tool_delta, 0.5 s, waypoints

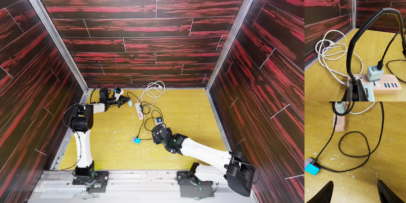R 39 755 361, -21 72 67, 95 0 30, 71. L -191 765 644, 94 17 30, 31 -3 -95, 9. Camera 891, -1 78 63, 100 1 0

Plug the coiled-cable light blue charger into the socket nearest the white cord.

R515491599510525492501 L500500500500500500491
